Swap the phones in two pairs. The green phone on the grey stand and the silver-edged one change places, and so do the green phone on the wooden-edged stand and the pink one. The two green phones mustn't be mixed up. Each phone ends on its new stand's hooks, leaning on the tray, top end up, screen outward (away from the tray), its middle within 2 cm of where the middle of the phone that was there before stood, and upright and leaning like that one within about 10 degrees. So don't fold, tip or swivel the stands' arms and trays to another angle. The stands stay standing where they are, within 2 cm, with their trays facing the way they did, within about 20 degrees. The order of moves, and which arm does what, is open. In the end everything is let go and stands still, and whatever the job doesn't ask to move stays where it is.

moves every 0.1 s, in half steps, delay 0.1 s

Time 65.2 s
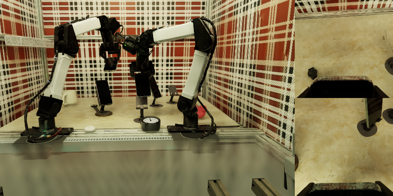C512 R492536537496573568599495511071 L445514579505577564600495498071

R521432522502480504490 L518480438507492498490
R515430522503478506490 L518490438507490498490
R518430527503478506490 L516498436506488500490
R523422540503478508490 L521502427508486500490
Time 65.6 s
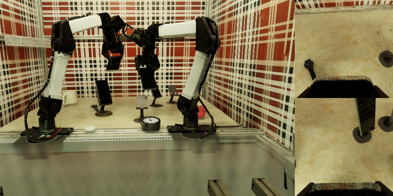C512 R497528542492575566598496517071 L451513569504576565600496499071

R517430532505482510490 L519494441508490500490
R514434532508478510490 L517496443510490498490
R517438537509476508490 L515502446511488497490
R525432550510478509490 L517512434511486499490
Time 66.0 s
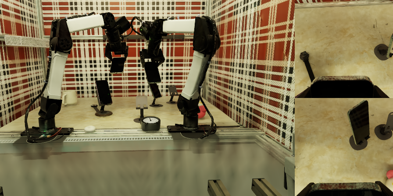C512 R504522549487575565598498521071 L458515558503575566600496500071

R515434543510480509490 L516504447510490498490
R509444546513478509490 L516504450513488498490
R514456556513478509490 L512510449513486498490
R523456567516478509490 L514518440514486499490
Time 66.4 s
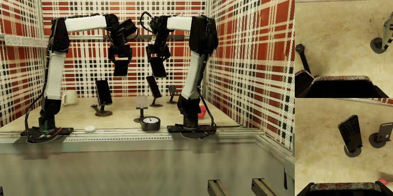C512 R511517556483574565597500525071 L464518549502573568600496501071

R514450562519480509490 L513514447513490498490
R509450565523478510490 L512514451513488498490
R512456567526478510490 L509516451515486498490
R522462577527478512490 L513522444517486499490
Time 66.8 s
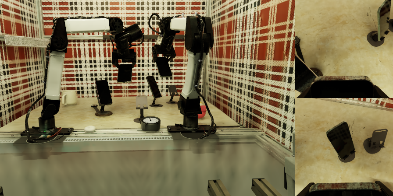C512 R518517565480573566596501528071 L470522539502571570600496502071

R517462567526482510490 L509522451513488501490
R514472564524480509490 L509526454511488502490
R516482563526480507490 L508534456513486506490
R524492571526480507490 L512550446513488512490
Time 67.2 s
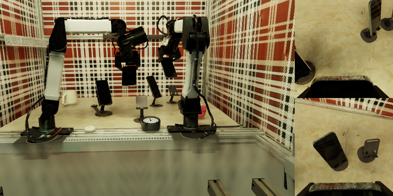C512 R525518575476569568595502531071 L475524530503568574600491504071

R520494559522484506490 L506550454510490512490
R517504553522482506490 L505550456512490514490
R516508550522482506490 L505544459513490512490
R524518554524482506490 L512548451515490513490
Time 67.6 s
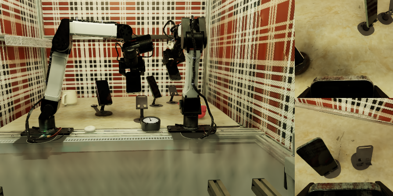C512 R533524582473566570594502534071 L481533519501566575600492505071

R518508549523486505490 L508540459512494514490
R515514546520486505490 L510534463513494512490
R515514546520484505490 L511526470515494511490
R523526549520486505490 L517526467516496509490
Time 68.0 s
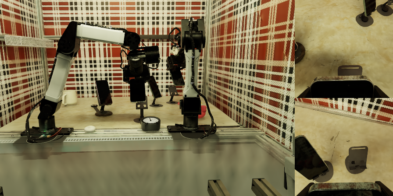C512 R538531587471565571593503535071 L486539512500564576600493506071

R520522540517488505490 L510524471513498512490
R517522537517488505490 L501522482512498514490
R512512538517488505490 L493514493512496514490
R510510539517490505490 L490512499515496513490
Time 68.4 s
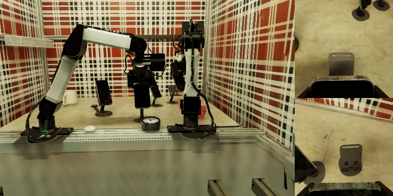C512 R544540591470564570593504536071 L491544507500563577600493505071

R506506532516490504490 L487510502513498515490
R496502531516490504490 L485504502511500515490
R490496532516490504490 L482498505511500515490
R490492532516492504490 L480496507510500512490
